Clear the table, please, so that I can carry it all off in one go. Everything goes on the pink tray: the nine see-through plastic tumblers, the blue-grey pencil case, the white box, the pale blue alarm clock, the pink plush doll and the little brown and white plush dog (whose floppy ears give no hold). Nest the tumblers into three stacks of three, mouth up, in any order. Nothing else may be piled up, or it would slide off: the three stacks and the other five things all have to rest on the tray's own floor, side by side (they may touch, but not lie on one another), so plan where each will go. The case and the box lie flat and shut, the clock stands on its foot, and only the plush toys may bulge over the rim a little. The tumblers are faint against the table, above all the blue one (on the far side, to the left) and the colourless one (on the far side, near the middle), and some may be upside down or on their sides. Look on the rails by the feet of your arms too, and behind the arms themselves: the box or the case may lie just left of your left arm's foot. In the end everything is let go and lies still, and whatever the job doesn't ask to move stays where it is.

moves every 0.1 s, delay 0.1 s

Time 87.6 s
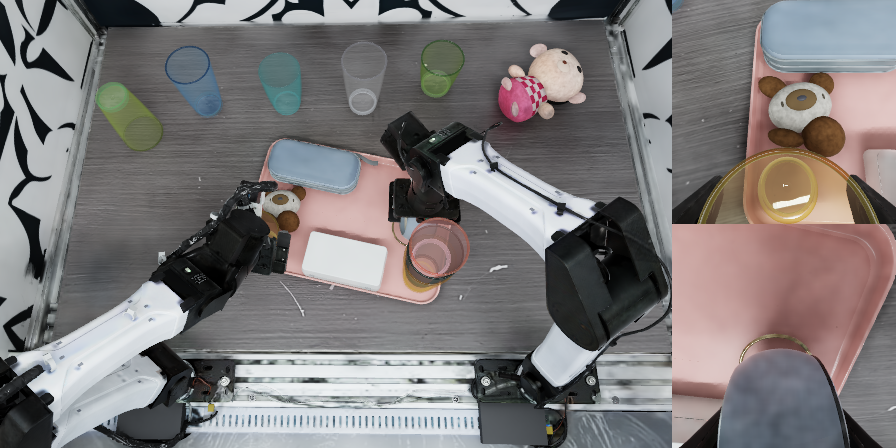C571 R529703319497600497600503497063 L460702317506579561598506482089

R503493495498501499488 L500452499500501500500
R506487491496501497488 L503451501501502499500
R507486491496501497488 L502465499
R507473494496505496488 L504474508500504499500
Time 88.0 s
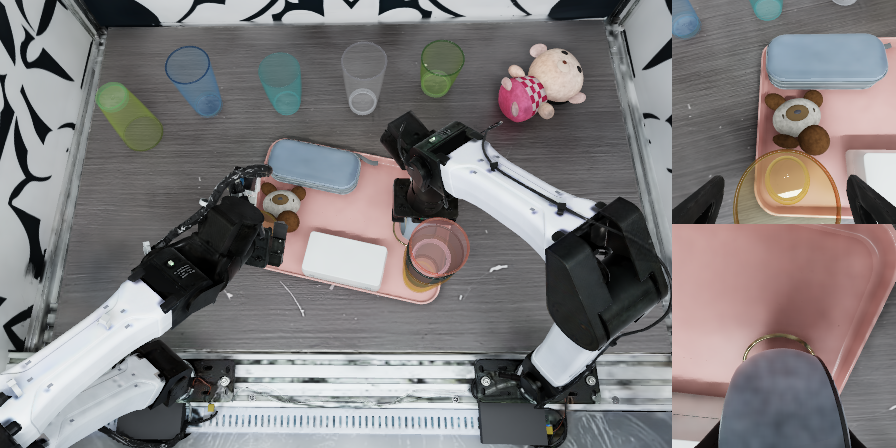C571 R529702318496600496600503496051 L461689318507577563598505482089

R504461501497508497494 L507478518502507498500
R498451511500513499494 L506482528503508498500
R495450516501517500494 L508482534503509498500
R497462510500516499504 L509482530504509497500
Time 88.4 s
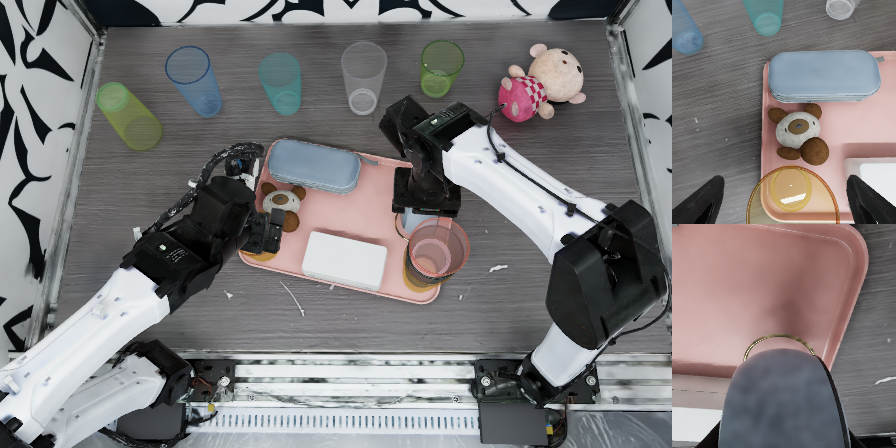C571 R528692320497600495600503491051 L461686324509578562598505479089

R494468509499516499500 L510481532505509497500
R490470509499516499500 L509480535505509497500
R482474510501515500500 L507481541505509497500
R477479508502514501500 L506481544505510497500
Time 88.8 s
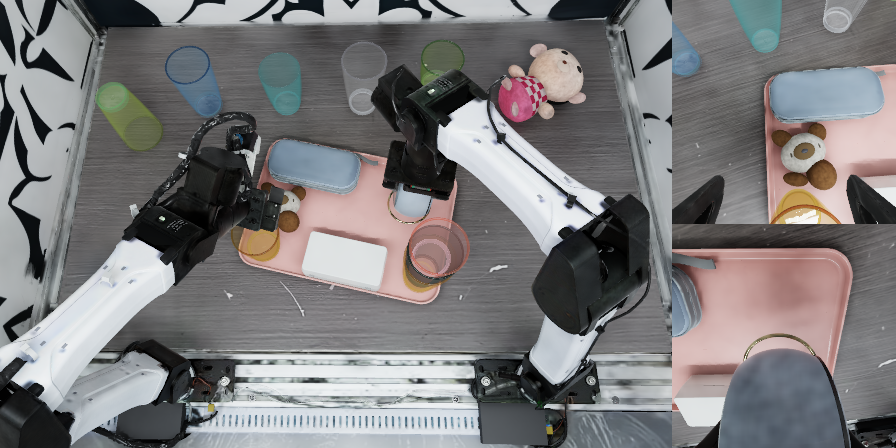C571 R524684326496600497597503477051 L461685333513578562596505474089

R477488501501512501500 L506483542505511498500
R478494498500510500500 L507483541504511498500
R482497498500509500500 L507484541503511498500
R484496498501509500500 L507485541502511498500
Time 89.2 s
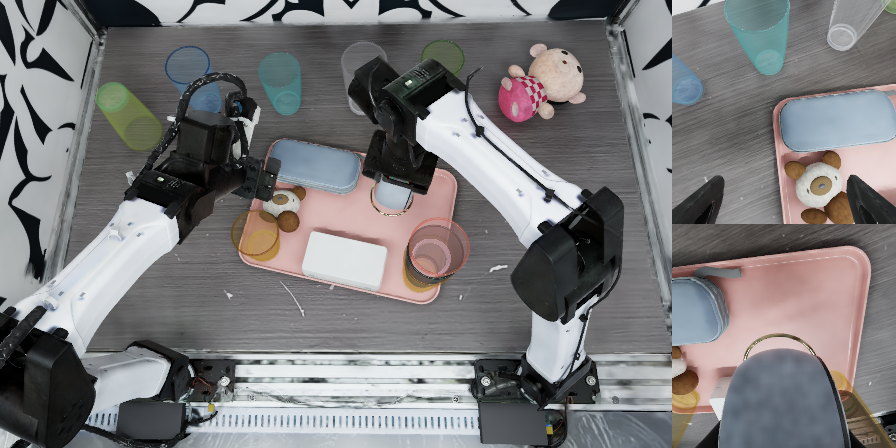C571 R516682327495600498595504469051 L460684346516577561595505468089

R485496498502508501500 L506486541501511499500
R485496498502508501500 L506488539500511499500
R485497498502507501500 L506490537499510499500
R484498500502507501500 L505492535498508499500
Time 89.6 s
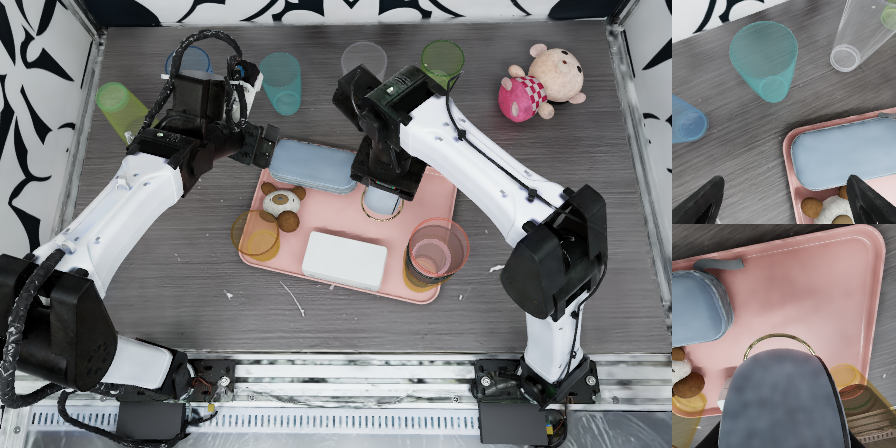C571 R512684326496600497593503463051 L460682360521577560592505461089

R483499501503505502500 L505494533498507499500
R483498502503504502500 L505495530499506499500
R487495502503503502500 L505495519499505499500
R488496502503502502500 L505495516499505498500
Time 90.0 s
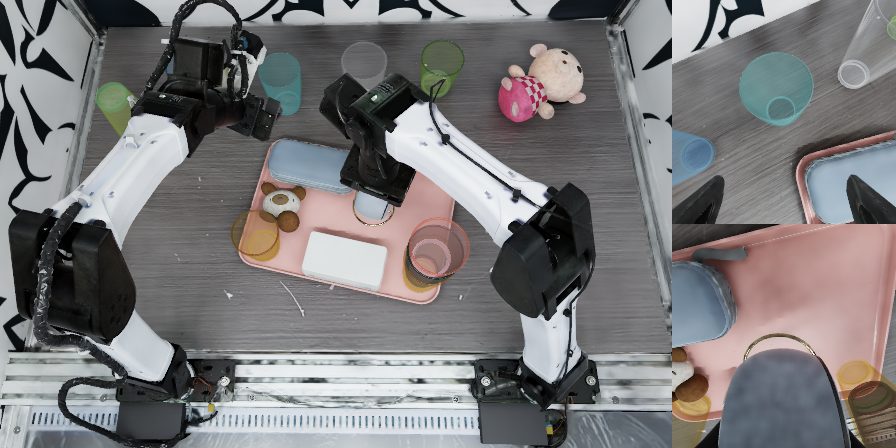C571 R508687325496600496592502461051 L460682371523578558590505457089

R489496503504502502500 L505495516499504498500
R489496503504502503500 L505494518500504498500
R490496503503502502500 L504495515500503498500
R493498502502502501500 L505496510500503498500
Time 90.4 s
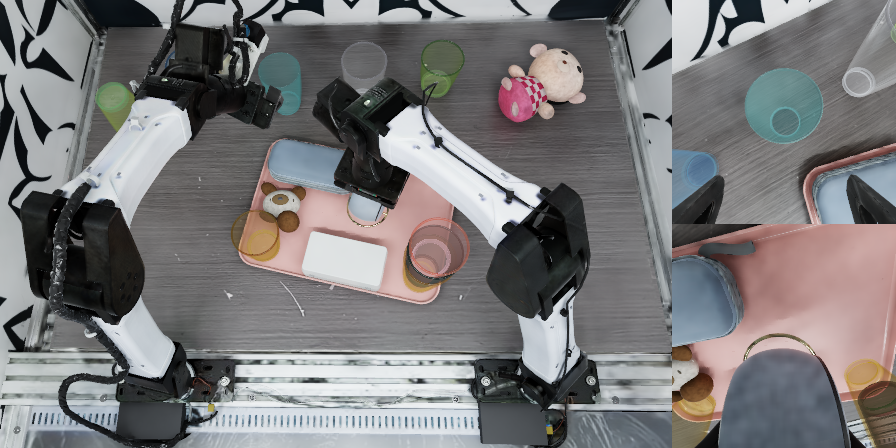C571 R506687325495600498592503460051 L461683377525578558589505455089

R494499501 L507496509
R494499501 L507496509
R494499501 L508496510
R495499500 L508496509
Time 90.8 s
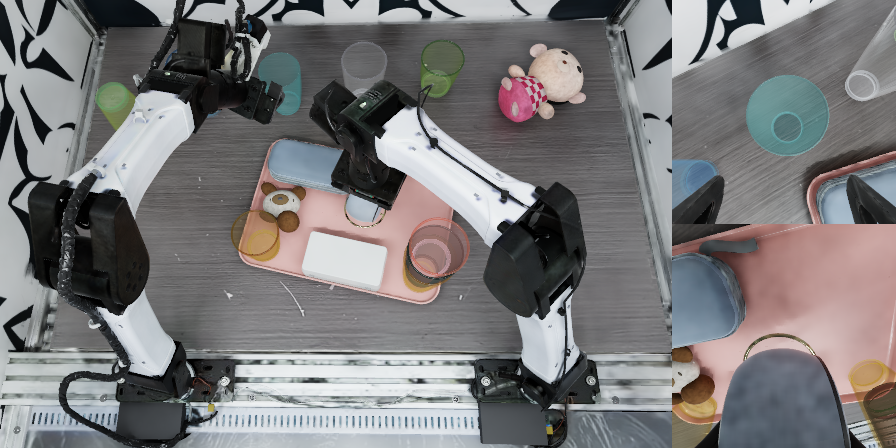C571 R505689325495600498592503460051 L461684379525578558589505454089

R496500499 L508496508
R497500499 L508495505
R498498500 L507494503
R498497500 L507493502
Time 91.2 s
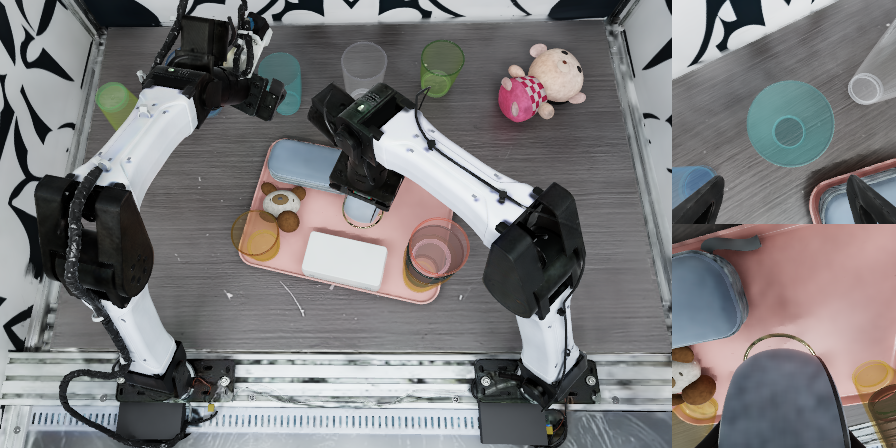C571 R504689324495600498591504460051 L461685381525578557589505454089

R498497500 L507492502
R499497500 L507492502
R499497500 L507493502
R499497500 L506494501
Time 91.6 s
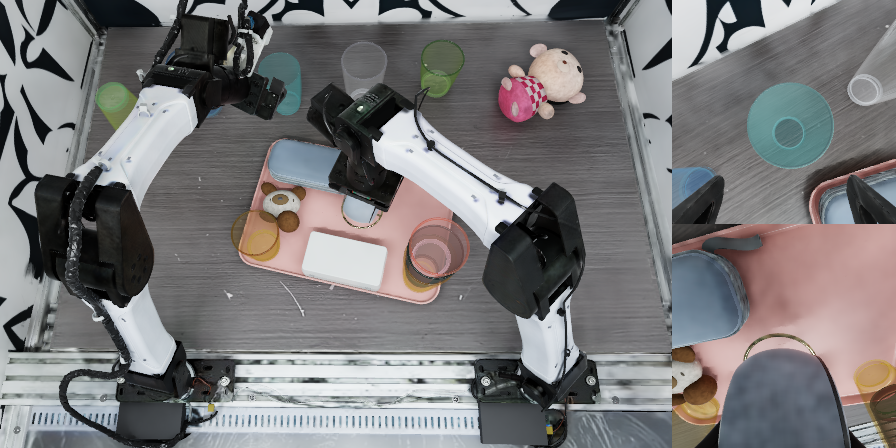C571 R504689324495600498591504459051 L462684382526578558589505454089

R500497501 L503498499
R500497501 L502501499
R501497501
R501497501
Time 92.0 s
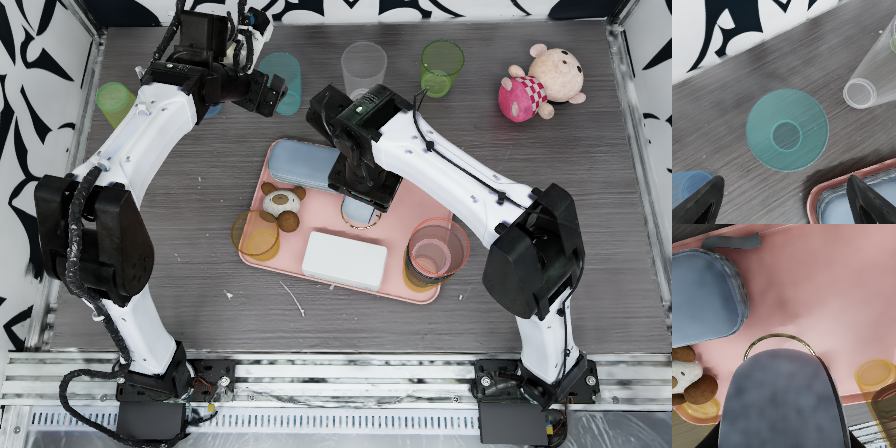C571 R504689324495600498591504459051 L463683382527577557588504453089

R501497501
R500498501 L500498501
R500498501
R500498501
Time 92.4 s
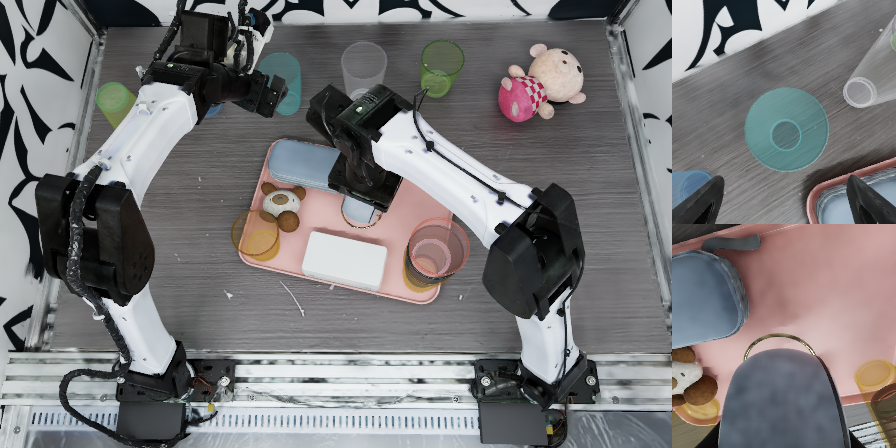C571 R504689324495600498591504459051 L463684382527578557588504453089

R500498501
R500498501
R498505503502498501500 L501507503
R497511505504497502500 L503513506501499500500
R498521504504496501500 L508525513
R498526503505495501500 L512534519
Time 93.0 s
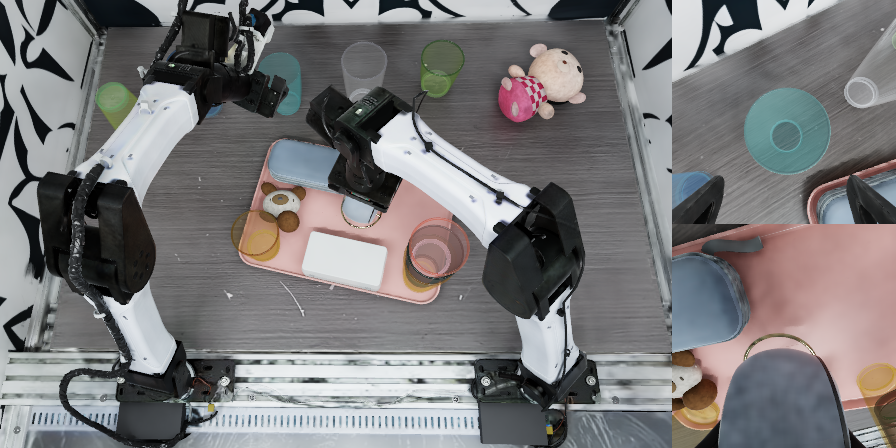C571 R504692325495600499591504459051 L463685383527578557588503453089

R497515503505496502500 L510527515
R496509503505496502500 L510518517
R495505504505497503500 L509504520503499500500
R497506503504497502500 L510498523504498500500
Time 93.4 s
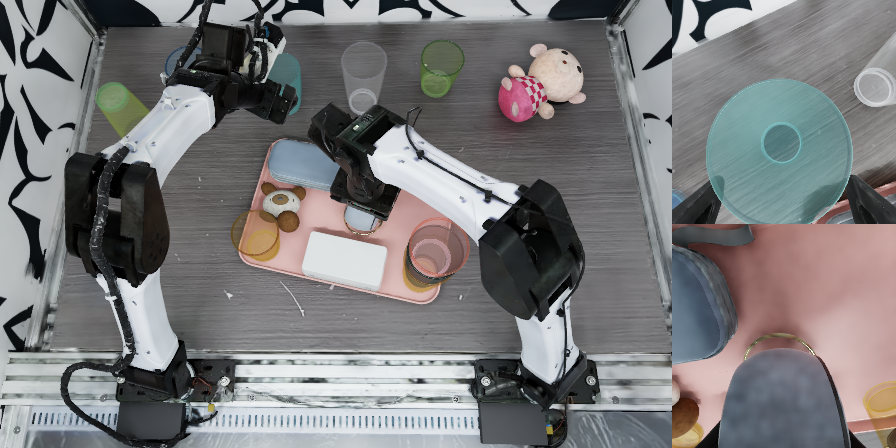C571 R504700324497600501592503461051 L466696386528579554588502452089

R499508500503497501500 L509500519503498500500
R500504500502497501500 L508503513
R500501500502498501500 L506503511
R500500500 L504502509
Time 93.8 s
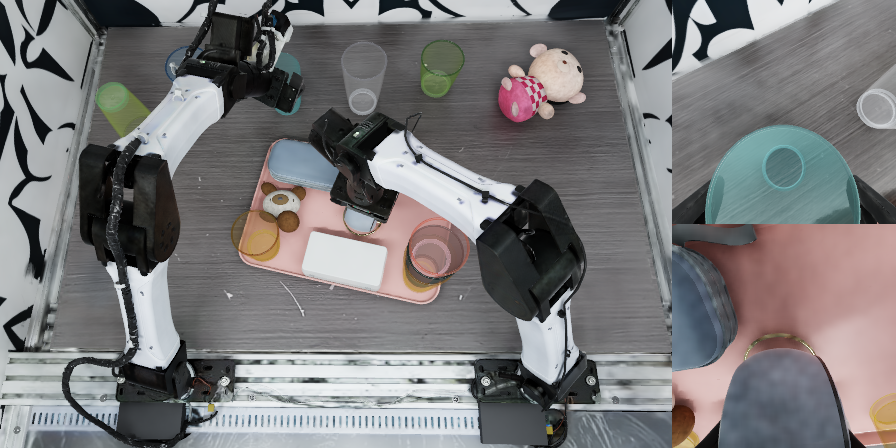C571 R504702324496600502593504463051 L469695392528577557588503452089

L502502504
R500501500 L500503500
L500503500
L500503500
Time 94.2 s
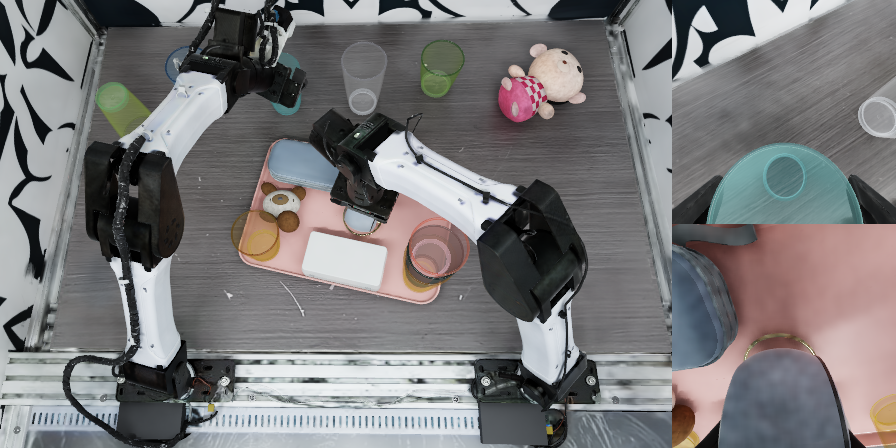C571 R504702324496600502593505463051 L470695394528577557588503453089

R500502500 L500503500
R500502500501498500530 L500502500
R500502500501499500530
R500502499500499500518 L500501501
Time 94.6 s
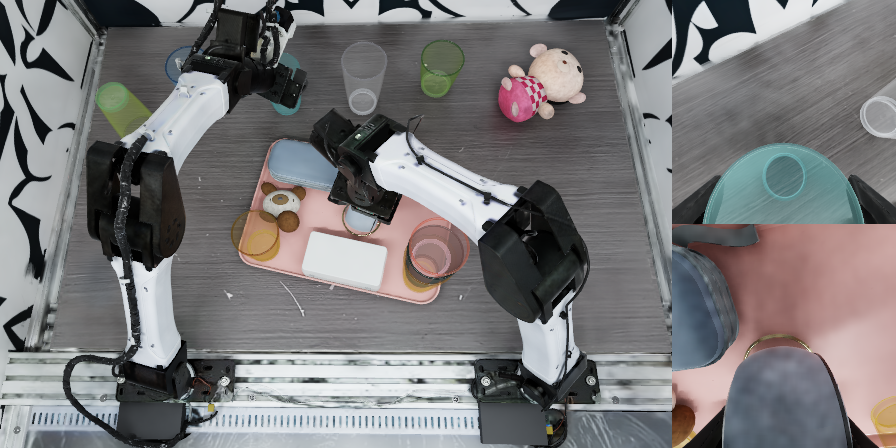C571 R504702325495600504593506463071 L470696394527578557589504454089

R501502498
R501500498 L501500501501501500494
L501499501501501500494
R506489493497500498500 L501499501501501500488
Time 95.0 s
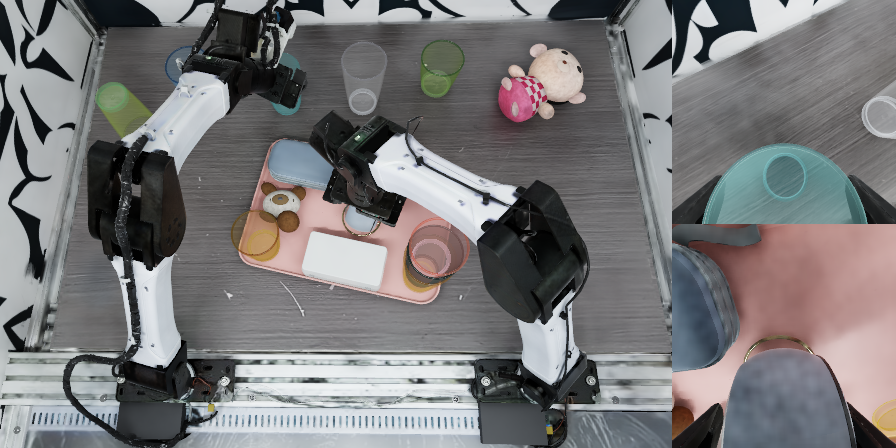C571 R504703325495600504593506464080 L470696394526578557589504454086

R511479488495500495500 L501499501501501500488
R511465488495500495500 L500495497499501501488
R508454491496500497500 L500490493497502501488
R507459492497500498500 L499489492496502501494
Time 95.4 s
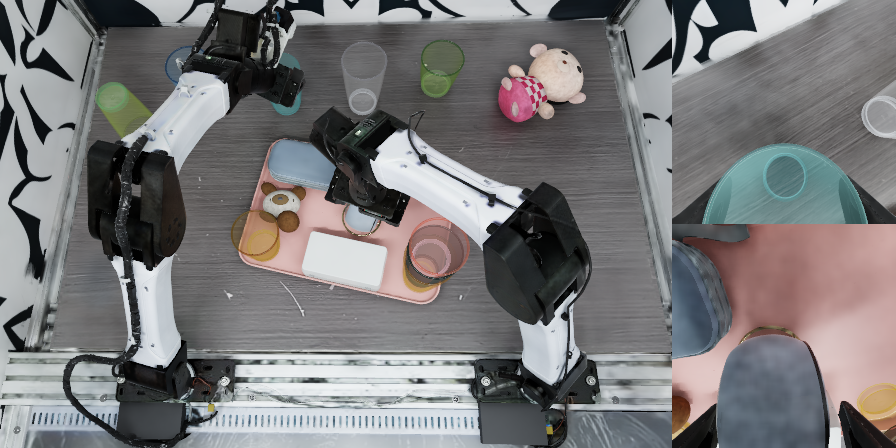C571 R505698323498600501593503464080 L470696394526578556589503454078

R505459496498499499500 L502475491498504501494
R503461500499498500500 L504462489499507500494
R510470514501494502494 L509453484501509499504
R519482525502492504494 L513447478504510499500
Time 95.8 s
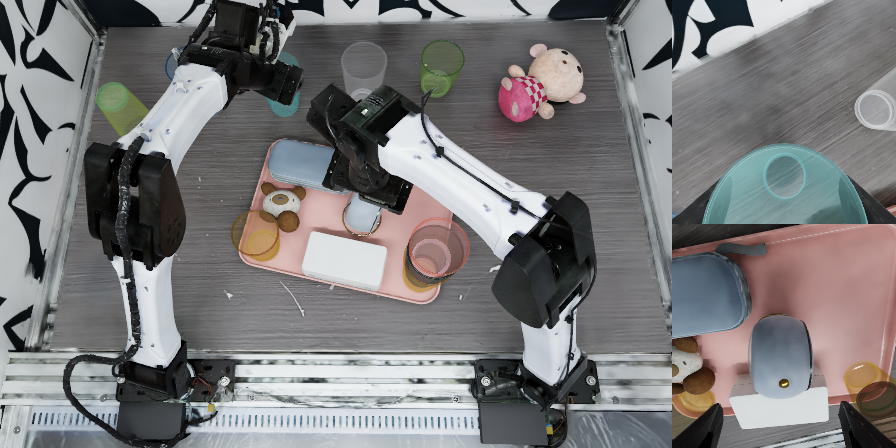C571 R505684324495600504594506466079 L470692392526581553588503452078

R525495525501492503488 L513450476504510498500
R530498529503490504488 L514450474505510498500
R529499528504486505488 L513455473505509498500
R529500530506483507488 L511462472504509498500
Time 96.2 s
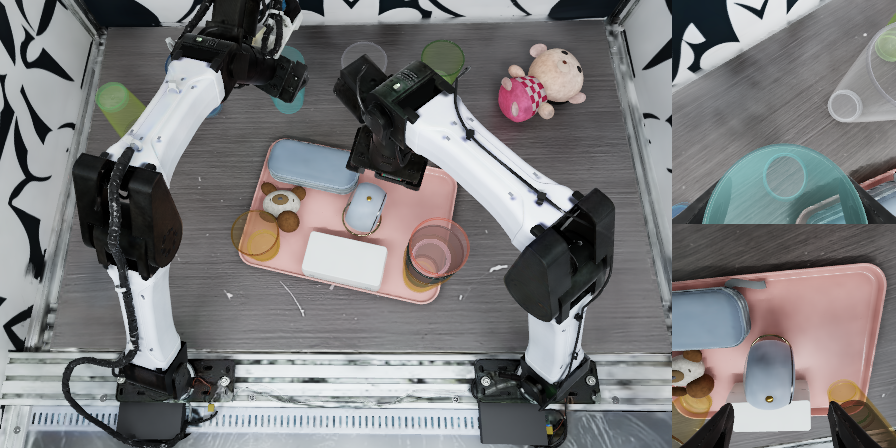C571 R514681331493600506596508473063 L474683387530580552584503446078

R520499526505486506488 L509471475503507498500
R521500525507486506488 L509475474503508499500
R521501526508484506492 L509476471503508499500
R528502527509483506500 L511474467503509499500
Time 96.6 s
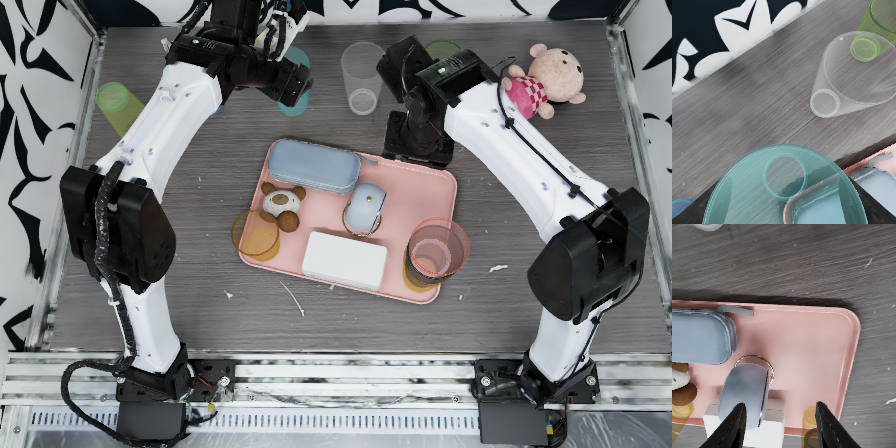C571 R524681338490599510598512486045 L477678381534579551581504441078

R521499525508487506500 L509474474503508498500
R522499525510486505500 L509473473504508498500
R523501524511484505500 L508477470503509498500
R526502523512483504500 L509480465503509498500
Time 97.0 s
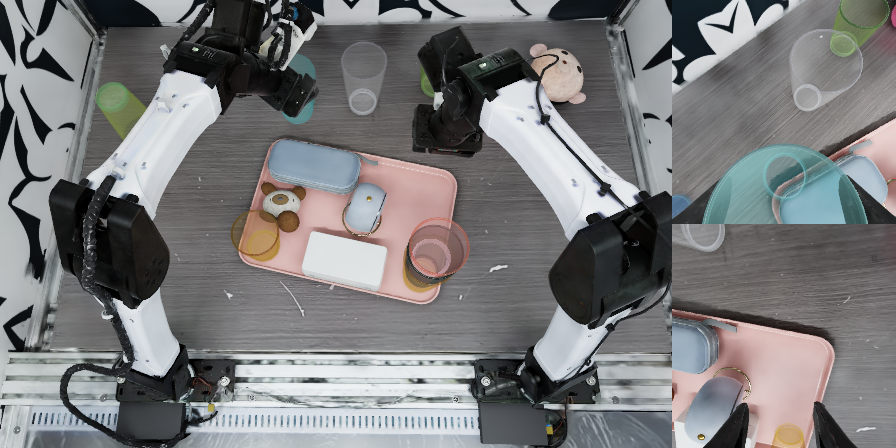C571 R534682343486598515599514499044 L480674374536579549577504436078

R532501527514483503500 L512479462503511498500
R533500529516482502500 L512479461503511498500
R528500526515482501500 L510480464503510497500
R529500526516482500500 L509483463503510498500
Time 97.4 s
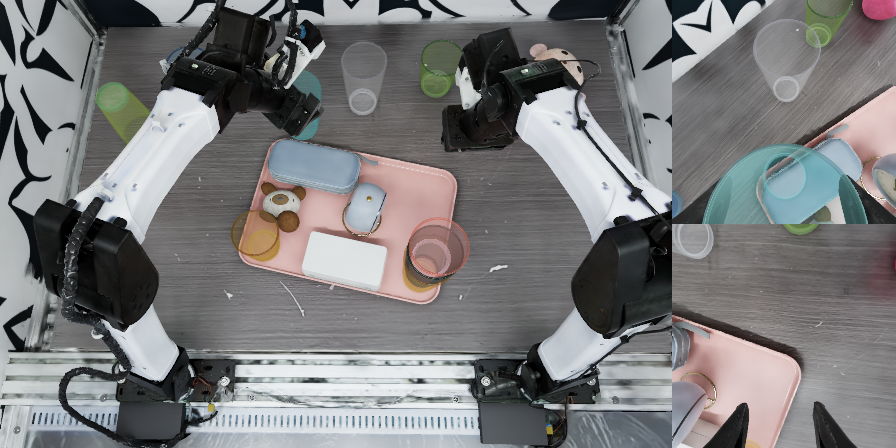C571 R547684348484596523598512515044 L483672365540579546572504430078

R531501526516481498500 L509486461502510498500
R529500524516482498500 L508488464503510498500
R532500525515484497500 L509489463503510498500
R532500524516484496500 L508491462503509497500
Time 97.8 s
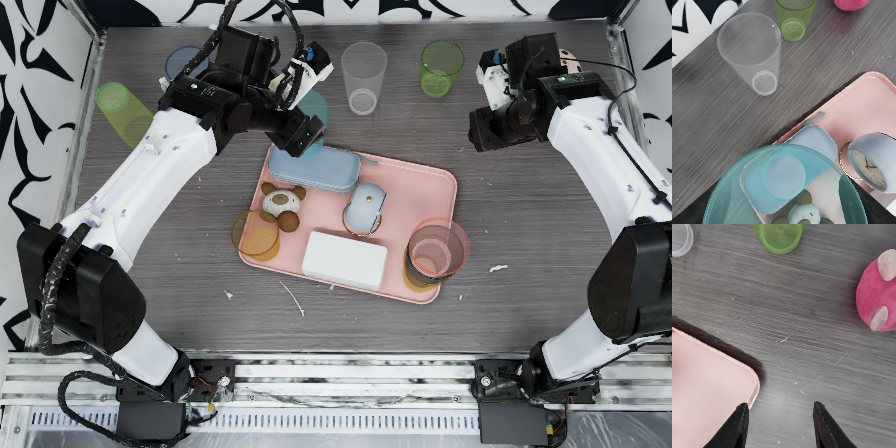C571 R559687352485594530595505530044 L485671354543579542566504425078

R530500523515486496500 L508491466503508497500
R533502522514486495500 L509492467503508497500
R534501523514487495500 L509493469504508496500
R534501522514488495500 L508496469504508497500
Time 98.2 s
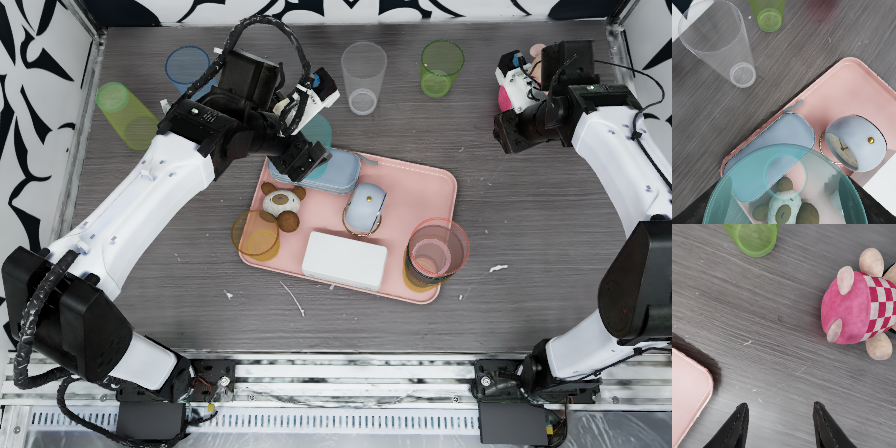C571 R571690355488592538591495541044 L487672344546580539561503421078

R536503523513488494500 L507501471504508496500
R535503524513487493500 L508502475505507496500
R533503524513488493500 L507504479505506496500
R525506521510490495500 L507501484505505496500
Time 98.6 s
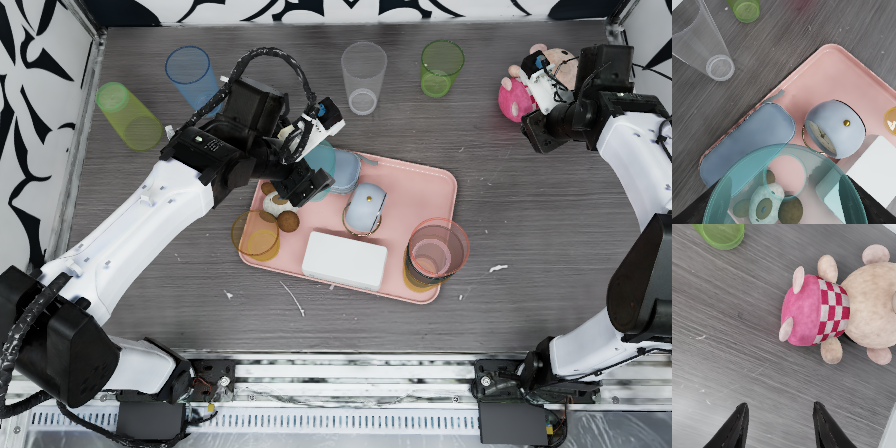C571 R585690359492589545586483548044 L489677335548580535557503418078

R519511519506492498500 L505499490505504496500
R515513518504494501500 L503498494505502496500
R514514517503496502500 L502499495504502496500
R513510517503498503500 L502498495504502496500
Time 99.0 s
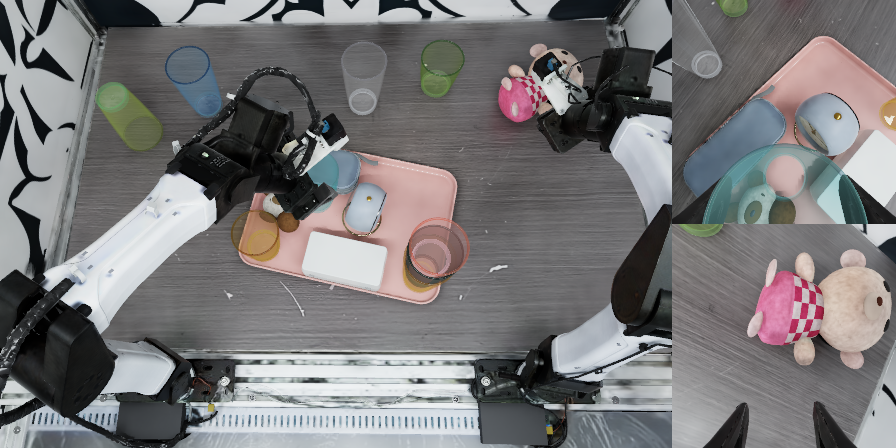C571 R592693361494587548582476552044 L490680332549580535555503416078

R511506518504498503500 L502497496504502497500
R509504518504498503500 L502496495503502497500
R509503519504499503500 L501496495503501497500
R509502519504499503500 L501497495503501497500
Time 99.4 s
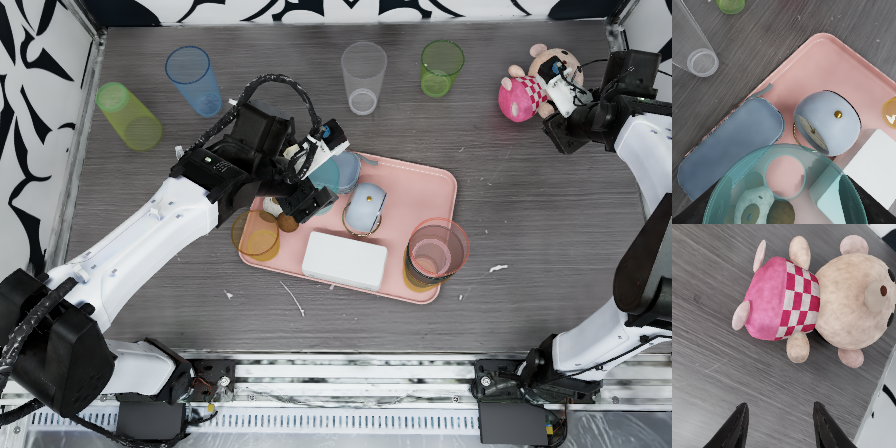C571 R595695362495588548581476553044 L490682332549580535554503416078

R510502518504499503500 L500498495503501497500
R508502517504499503500 L501496495503501497500
R506502515504499504500 L500493496503501497500
R503501515504499504500 L501492497503501497500
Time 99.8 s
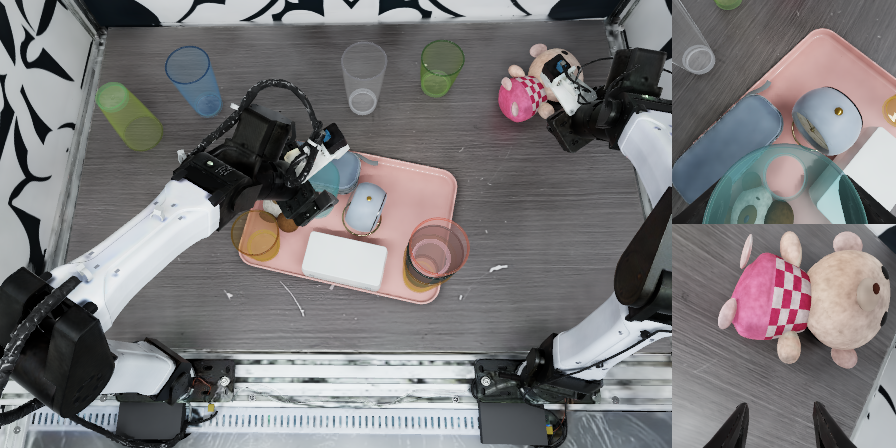C571 R597696363495588548581475554044 L490684331549580534554503416078

R502500514504500504500 L500491497503501497500
R502500514504500504500 L500491497503501497500
R502500514504500504500 L500492497503501497500
R502500512503500503500 L500493497503501497500
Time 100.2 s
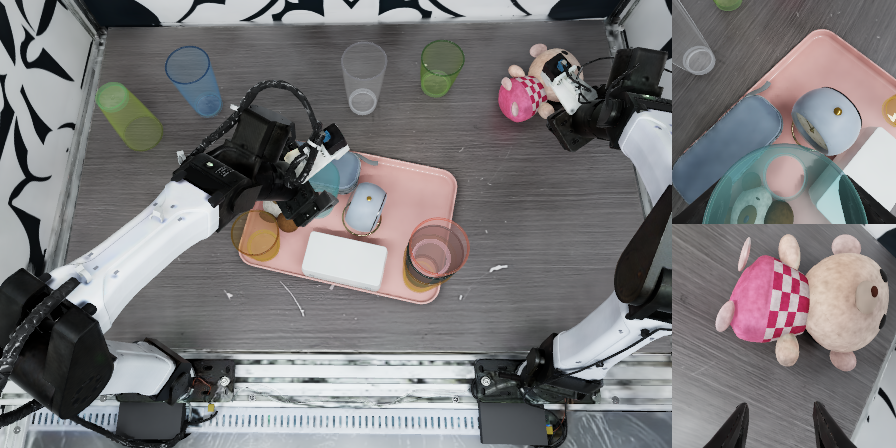C571 R597696364494587549581476554044 L490683331550580535554503416078

R501500508502500502500 L501495498
R500499504 L501498499
hold
hold
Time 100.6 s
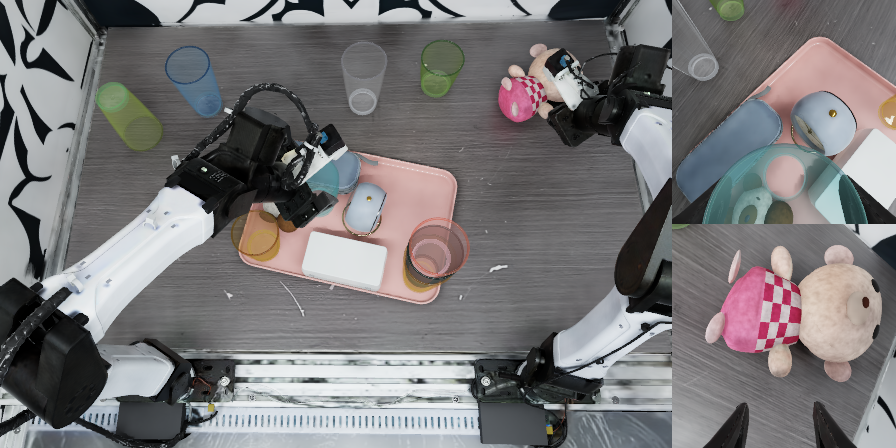C571 R598696367492586551581476554044 L490681330551578537554504416078

hold
hold
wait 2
R499505503 L500507501
R497510508501500500500 L501513502
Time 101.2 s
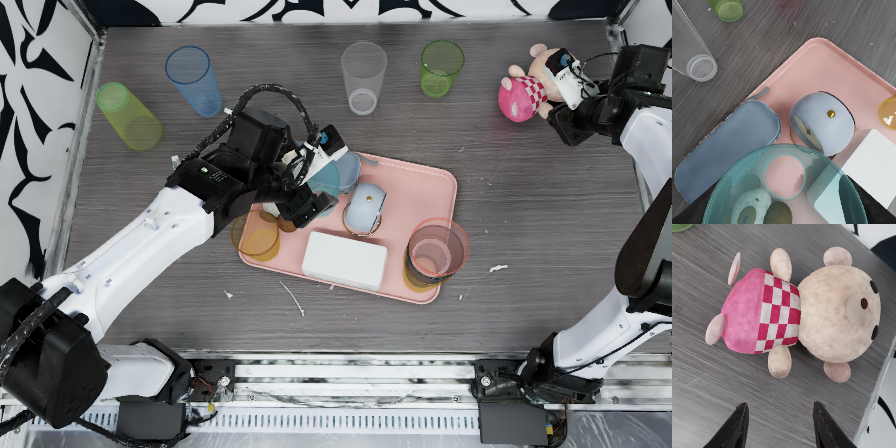C571 R598696367492586551581476553044 L490682330552577536553504415078

R496517512 L501522502
R495521514 L501529502
R495520514 L502530502499500501500
R494517513 L502529503498500502500
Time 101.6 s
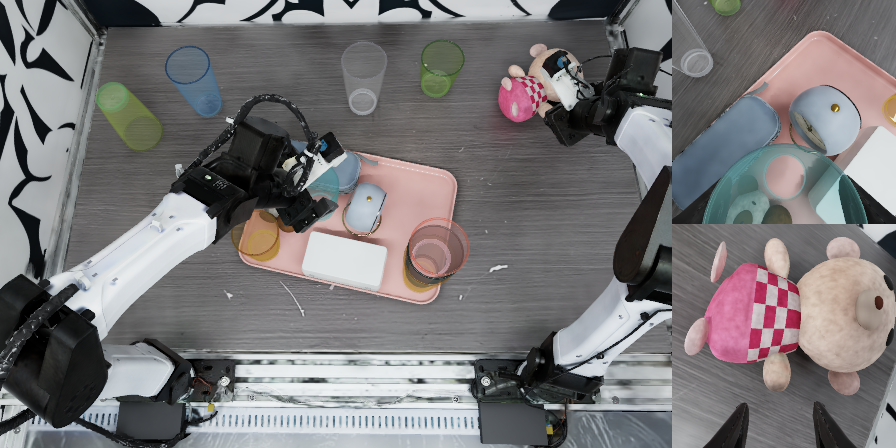C571 R598702369492586551582477552044 L490687329552577536553504415078

R494511512 L502522504
R494507512 L501519503
R494506511501499498500 L500515502499500501500
R494506509 L500513501
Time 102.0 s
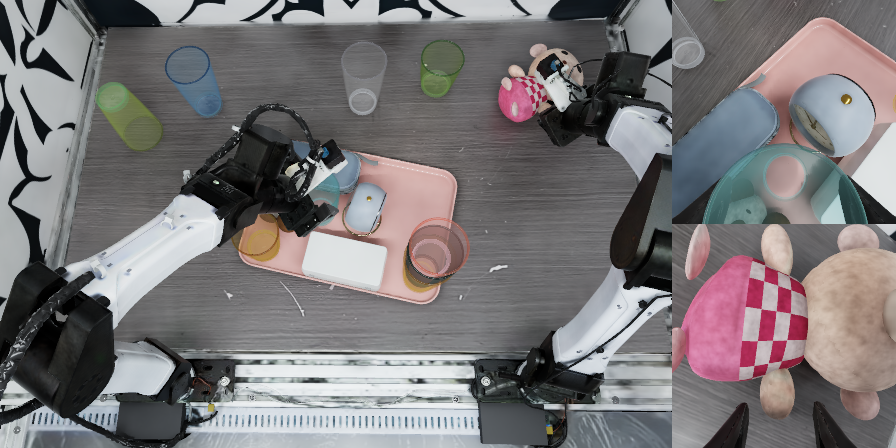C571 R598707372491586551582477552044 L490692329552578536553504415078

R494505506 L500511502
R495504503 L501510501
R496502502 L500511501497500502500
R496502502 L500512500497500502500
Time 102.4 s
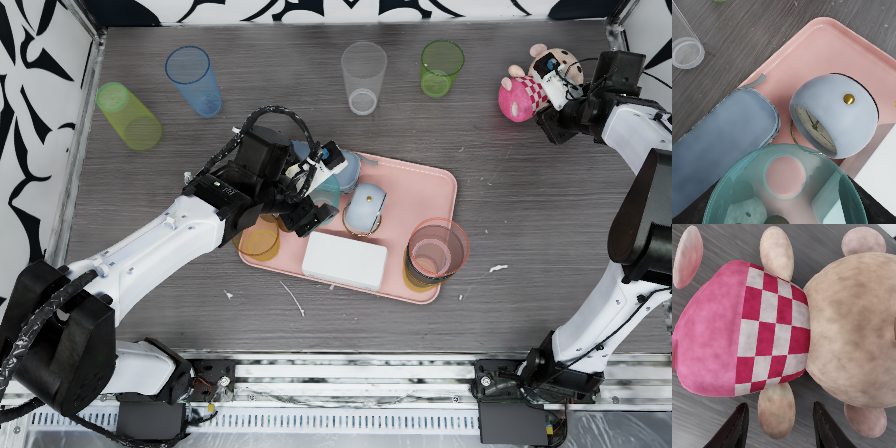C571 R597708374491586551582478553043 L490693330552577536553504415078

R496502502 L500512500497500502500
R496503502 L500510500
R496502502500499498494 L500510500498500502514
R496502501500499498494 L500510500498500502513
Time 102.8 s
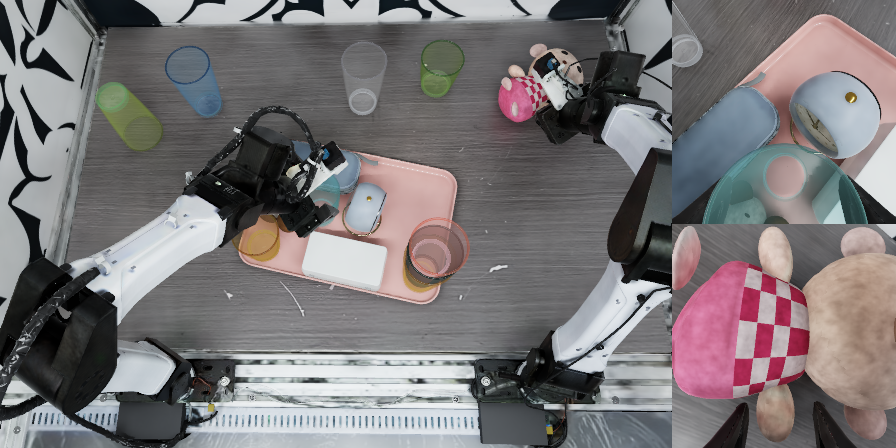C571 R597708374491585551582477552042 L490694330552578536553504415079

R496501501500499498488 L500510500498500502509
R496501501500499498488 L499510499498500502500
R497501501500499498488 L496503495496500503500
R499502501500500498488 L494495491494500504500
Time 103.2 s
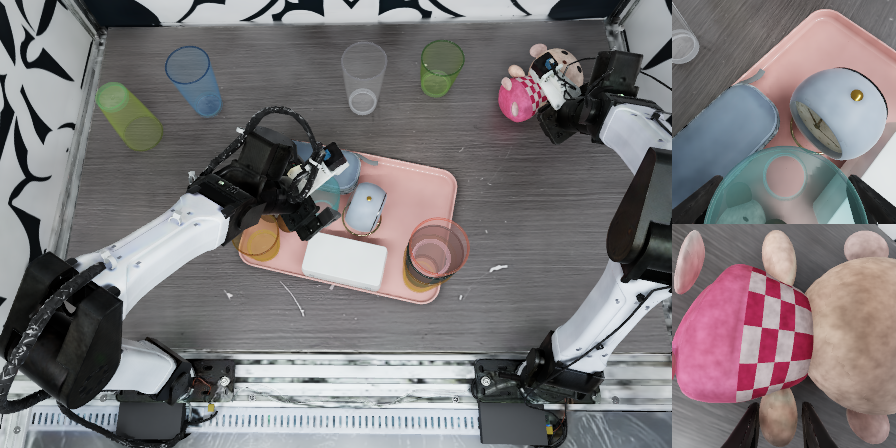C571 R597709374491585551582477553026 L490695330551579535553503415089

R499496496498499499488 L493482490494500504500
R498490491495498500488 L494468492495500503500
R492479485495493500489 L498452497499500501500
R486469481496488500489 L499443500502500499500
